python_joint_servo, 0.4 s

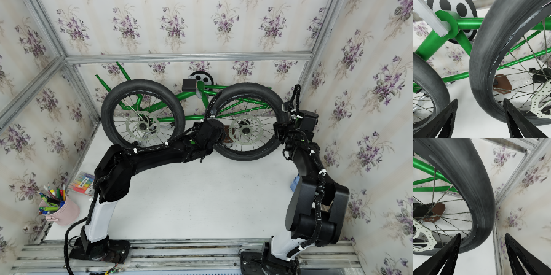R joints -14 91 66 -1 -11 -23, 476 -377 251, 91 -1 -41, 11 -95 27, 75. L joints -51 122 100 -6 -45 -14, 462 -57 229, 94 0 -33, -5 -99 -13, 75. Camera -156 -99 840, 67 5 -74, 8 -100 0
right.servo_j([-0.244, 1.589, 1.154, -0.015, -0.185, -0.399])
right.gripper.move(0.075)
left.servo_j([-0.886, 2.124, 1.738, -0.112, -0.791, -0.248])
left.gripper.move(0.075)

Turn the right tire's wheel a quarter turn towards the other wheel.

right.servo_j([-0.231, 1.700, 1.204, 0.081, -0.167, -0.388])
left.servo_j([-0.837, 2.213, 1.793, -0.034, -0.758, -0.197])
